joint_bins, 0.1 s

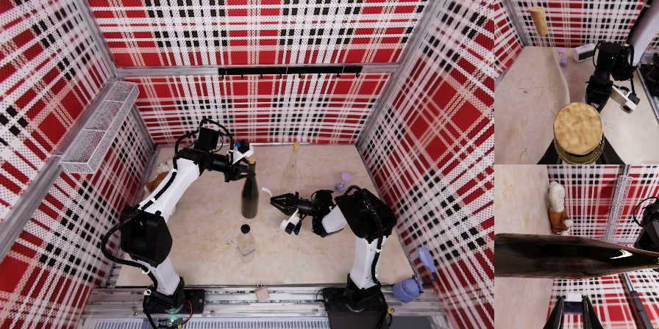R joints 18 115 32 83 -59 -89, 322 -51 133, 23 97 -1, 1 1 100, 19. L joints -18 100 93 -43 56 45, 356 38 290, 6 -90 -43, -100 -7 2, 30. Camera -120 49 898, 64 0 -77, 0 -100 -1

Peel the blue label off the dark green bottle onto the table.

128 128 128 128 128 128 36 128 128 128 128 128 128 0
